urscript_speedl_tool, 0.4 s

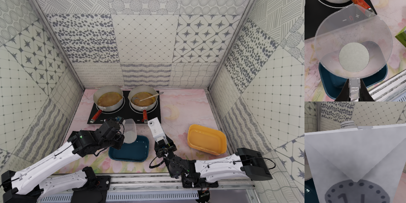R 51 667 300, -34 2 94, 91 -27 33, 50. L -157 683 301, 32 82 48, 91 -12 -40, 13. Camera 890, 1 78 63, 100 -1 0

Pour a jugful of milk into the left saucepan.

speedl(in_tool([0.000, 0.000, 0.000, 0.00, 0.00, 0.00]), a=5) # right
rq_move(238) # right
speedl(in_tool([-0.151, 0.068, 0.083, -0.29, 0.20, 0.49]), a=5) # left
rq_move(255) # left
